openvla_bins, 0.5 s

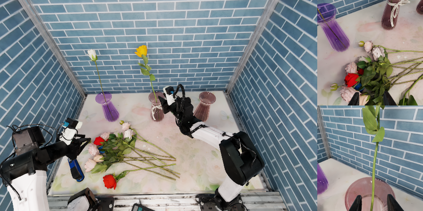R 21 -50 786, -56 -59 59, 83 -47 31, 30. L -316 144 612, 39 -15 91, 87 37 -32, 30. Camera 846, -2 -63 -78

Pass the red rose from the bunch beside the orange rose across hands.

113 169 124 97 150 89 69 128 128 128 128 128 128 83
